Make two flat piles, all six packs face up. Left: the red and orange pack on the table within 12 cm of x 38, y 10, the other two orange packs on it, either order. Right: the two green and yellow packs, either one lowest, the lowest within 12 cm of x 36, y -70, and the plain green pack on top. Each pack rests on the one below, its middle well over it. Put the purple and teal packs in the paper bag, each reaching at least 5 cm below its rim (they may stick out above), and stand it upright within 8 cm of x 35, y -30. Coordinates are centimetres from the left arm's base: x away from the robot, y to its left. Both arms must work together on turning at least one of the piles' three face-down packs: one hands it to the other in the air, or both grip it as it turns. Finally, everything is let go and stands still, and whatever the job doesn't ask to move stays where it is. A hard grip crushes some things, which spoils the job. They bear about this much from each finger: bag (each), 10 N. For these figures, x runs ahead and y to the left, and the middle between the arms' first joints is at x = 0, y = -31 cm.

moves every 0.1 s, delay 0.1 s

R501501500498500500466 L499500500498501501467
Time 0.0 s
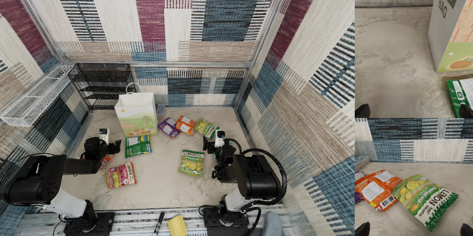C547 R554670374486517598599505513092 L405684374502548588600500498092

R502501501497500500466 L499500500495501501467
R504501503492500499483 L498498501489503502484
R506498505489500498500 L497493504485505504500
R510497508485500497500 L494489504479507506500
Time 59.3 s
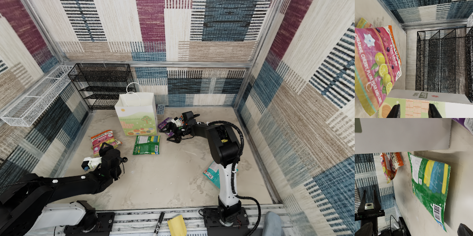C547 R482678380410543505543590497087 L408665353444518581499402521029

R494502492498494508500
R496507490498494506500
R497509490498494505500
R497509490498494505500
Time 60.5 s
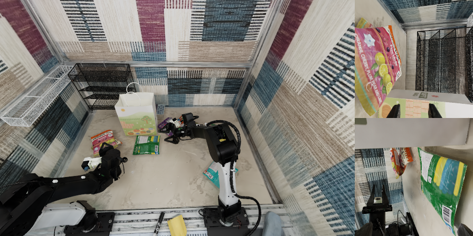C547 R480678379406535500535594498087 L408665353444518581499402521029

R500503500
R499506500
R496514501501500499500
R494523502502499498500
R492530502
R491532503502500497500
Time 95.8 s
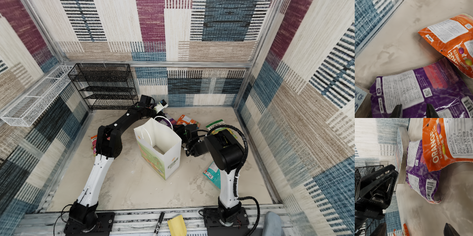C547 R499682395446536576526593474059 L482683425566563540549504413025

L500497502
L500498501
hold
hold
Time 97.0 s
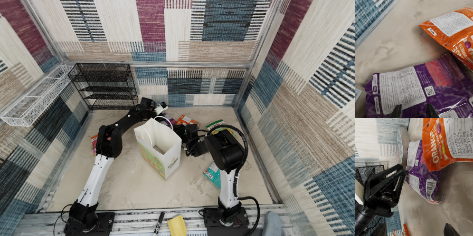C547 R499682395446536576526593474059 L481687425566563541550505413025

L500503497
L501501497
L502497496
L501498495
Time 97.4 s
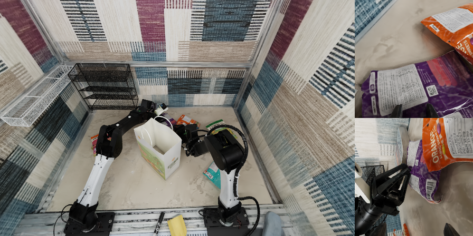C547 R499682395446536576526593474059 L482690425566562542551505414025

L501499493
L500500500500500500500
L500500500
hold
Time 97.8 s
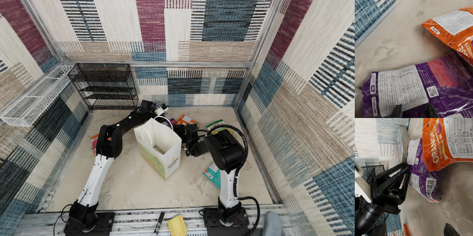C547 R499682395446536576526593474059 L482690426567560544551506414025

L499503498
L499506496
L499507496
L499506497
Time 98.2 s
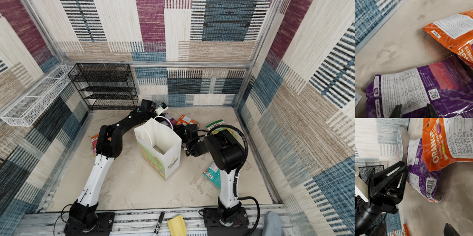C547 R499682395446536576526593474059 L482689426567560544551507414025

L499505498
L500504498
L500510498
L500510499
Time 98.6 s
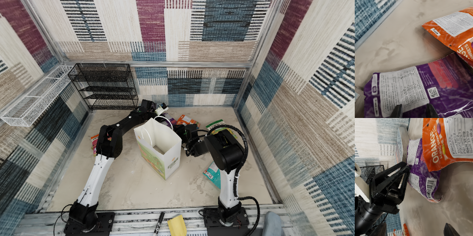C547 R499682395446536576526593474059 L482690426566561544551506414025

L500511499
L500510499
L499510496
L498511494
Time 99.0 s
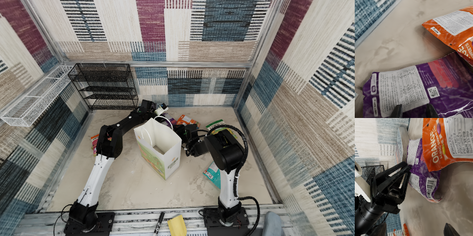C547 R499682395446536576526593474059 L482690426566561544551506414025

L497512488498500501500
L495511483495500502500
L492511477493500503500
L491511474491500503500
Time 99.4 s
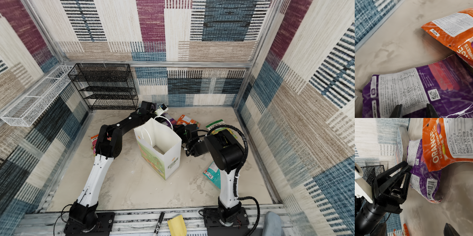C547 R499682395446536576526593474059 L483690426568558545551508414025

L490512472490500502500
L490512472490500501500
L489512472489500500500
L488512472488500498500
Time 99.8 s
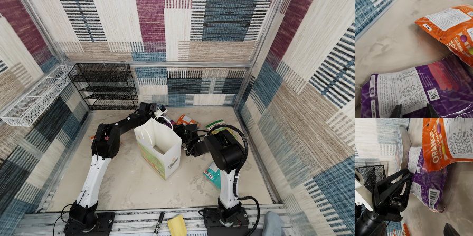C547 R499682395446536576526593474059 L481690421568559544551506414025

L487512473487500497500
L487511474487500496500
L489511475487501497500
L489511476487500497500
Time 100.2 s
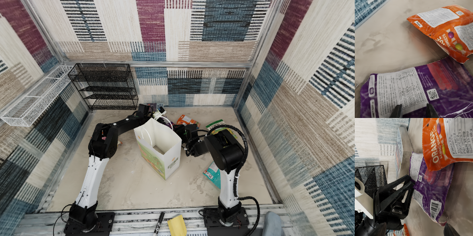C547 R499682395446536576526593474059 L481691417571558541550501413025

L488512477487500497500
L488512476486500496500
L489512478487500497500
L489512479487500498500
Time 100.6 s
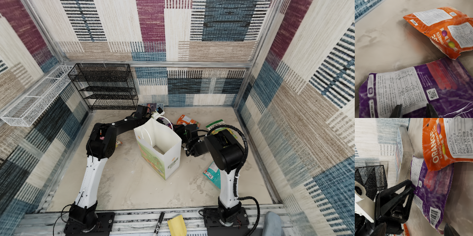C547 R499682395446536576526593474059 L479691415573556539549495413025

L490512479488500498500
L490512480489500499500
L491512482489500500500
L491512483490500501500
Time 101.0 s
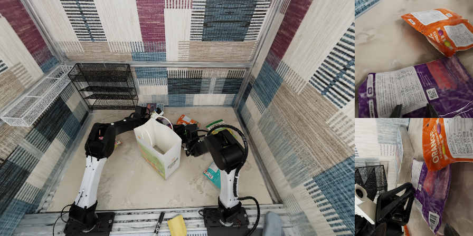C547 R499682395446536576526593474059 L479691413575554537549491413025

L492512484490500502500
L492512484490500502500
L492512485491499502500
L493512488492499502500
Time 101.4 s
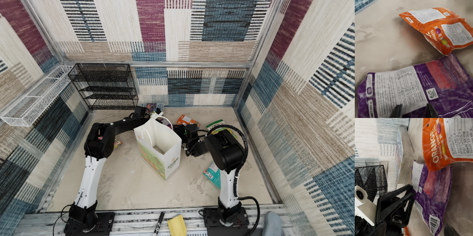C547 R499682395446536576526593474059 L478691412576555536548489413025

L494512491493499502500
L495512492494499502500
L495511493494499502500
L495511493494499502500
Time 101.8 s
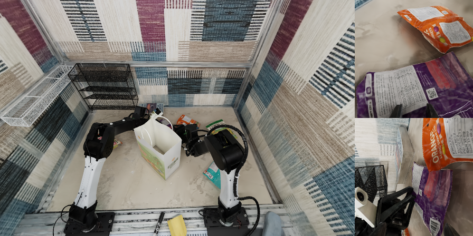C547 R499682395446536576526593474059 L478691411576555535548488413025

L495511493495499502500
R499503500499500500473 L495511493495499502500
R499506499499500499473 L495511493495499502500
R498514498498500498486 L496511494495499502500
R497523496497499496500 L496511494495499502500
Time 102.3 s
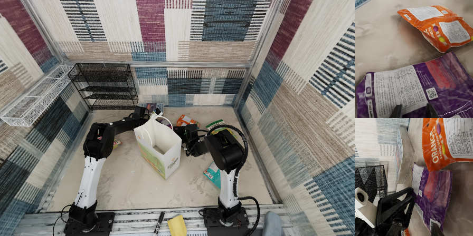C547 R500682395446536576526593474033 L478691411576555534548487413025

R495533494496499494500 L496510494495499502500
R492544492495498493500 L496510494495499502500
R491546495495498493500 L496510494495499502500
R491541498496498493500 L496510494495499502500
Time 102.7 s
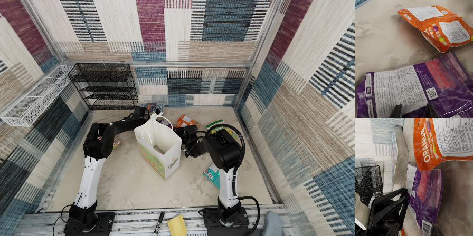C547 R499687394447539575528592472033 L478691411576555534548487413025

R490528505499498495500 L496510494495499502500
R487517512501498497500 L496510494495499502500
R485509517502498498500 L496510494495499502500
R484506518502498498500 L496510494495499502500
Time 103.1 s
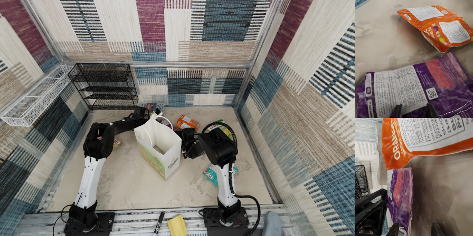C547 R497694395448543574531590469033 L478691411576555534548487413025

R485509515 L496510494495499502500
R486514512499498497500 L496510494495499502500
R488517507497498497500 L496509494495499502500
R489516505497498497500 L496509494496499502500
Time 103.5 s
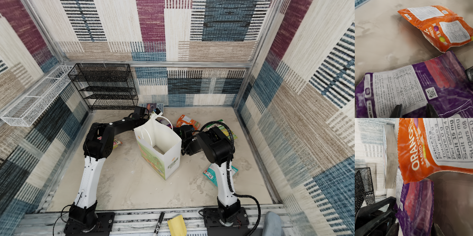C547 R494692400448540575530591472033 L478691411576555534549487414025

R491514502498498497500 L497509494496499502500
R492514502498498497500 L497509494496499502500
R492513501499498497493 L497509494496499502500
R493513501498498498493 L497509494496500502500
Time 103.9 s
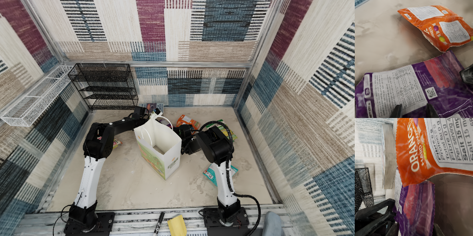C547 R494693401448542575531591471031 L478691411576555534549486414025

R492512501499498498500 L497509494496500502500
R492510501499498498500 L497509494496500502500
R493509500 L497509495496500502500
R497508499 L497509495496499503500
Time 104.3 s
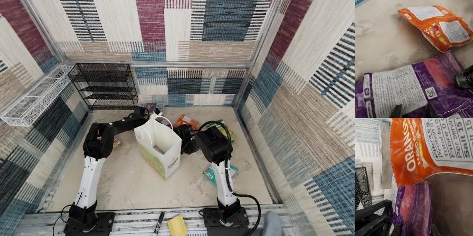C547 R492694401448542574531590471026 L478691411576555534549486414025

R500506499499499499484 L497509495496499503500
R501506499499499499484 L497509495496499502500
R500503500500499499492 L497508495497499502500
L497508496497499503500
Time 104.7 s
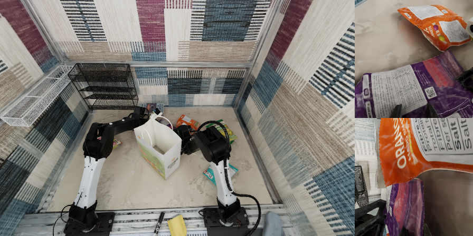C547 R492696401448544573533589470012 L477691410576555534549486414025

L497508495497500503500
L497508496497500503500
L497508496497499502500
L498508496497499502500
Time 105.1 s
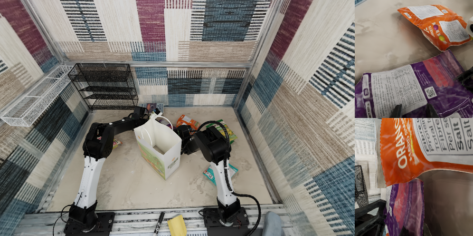C547 R492696401448544574534589470012 L477691410576556534549485414025

L498508496497499502500
L498508496497500502500
L497507496497500503500
L498507496497500502500
L498507495497499502500
L498507496497499502500
L498507496497499502500
L497507496497500502500
R500499500500501501505 L498507496498500502500
R500499500500501501505 L498507496497500502500
R500500500500501501496 L498507495497500502500
R501500499499501501494 L498507496497499502500
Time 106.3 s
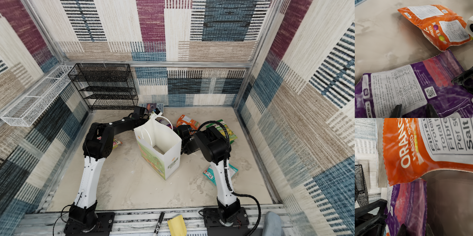C547 R492696401448543573534590471015 L477691410576556534549485414025

L498507496497500502500
L498507496498499502500
L498506496498499502500
L498507496497499502500
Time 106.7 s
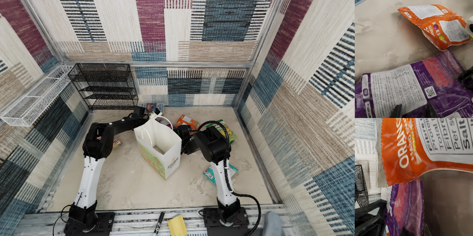C547 R492696401448544573533590471011 L477691410576556533549485414025

L498507496498499503500
L498507496498499503500
L497507497498499503500
L496507497498499502500
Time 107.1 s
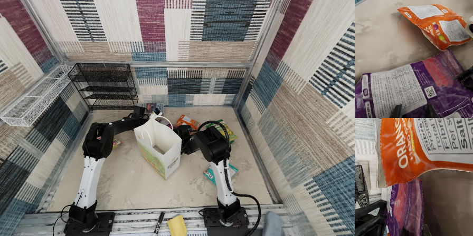C547 R492696401448544573533590470011 L477691410576556533549485414025

R501500500500500499505 L496507497497499502500
R501500500500500499505 L497507497497499502500
R501500500500500499496 L498507496497499503500
R501500500500500499494 L498507496498499503500
L498507497498499503500
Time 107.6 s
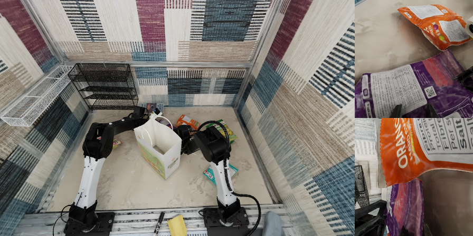C547 R492696401448544573533590470012 L477691410576556533549485414025

L497506497498499502500
L497506498498499502500
L497506498498499502500
L497506497498499502500
L497506497498499502500
L497507497498499502500
L498507497498499502500
L496503496498499502500
L494500496498499502500
L489491494498499502500
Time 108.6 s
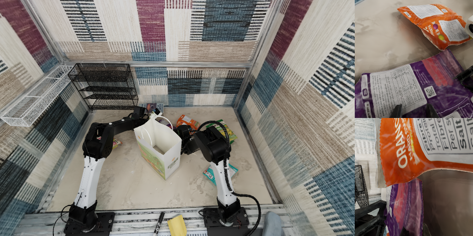C547 R492696401448544573533589470011 L477691410576556533549485414025

L486482492498500502500
L475472491
L465462493
L453452493504500500500
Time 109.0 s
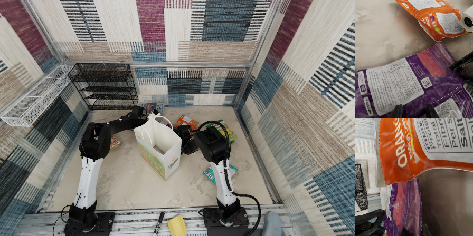C547 R492696401448544573534589470011 L472690406574560530550480416025

L448444494508502498500
R501495500 L453427487515506492520
R501491500 L459416478520509488520
R500479500 L466408468524512484510
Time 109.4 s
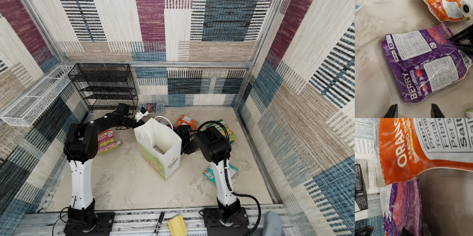C547 R492696401448545573534589470011 L453682400572563529553476419039

R499468501 L470404465527514481500
R498454501502500502500 L471404464528515480500
R497443503503500503500 L470407462528516480500
R497438504504499503500 L474417464526515482500
